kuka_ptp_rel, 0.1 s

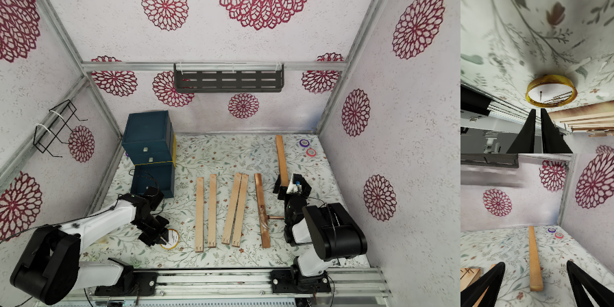R joints 5 92 8 79 16 1, 350 -316 143, 98 -18 -7, -18 -98 1, 94. L joints -20 77 37 -55 19 -78, 138 193 45, -19 -29 -94, 85 -52 -1, 7. Camera -111 -55 872, 64 -1 -77, -1 -100 0

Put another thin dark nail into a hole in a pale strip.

L: PTP_REL {A1 0.03, A2 0.41, A3 -0.29, A4 0.65, A5 0.00, A6 0.02}
L: GRIP(6.0)
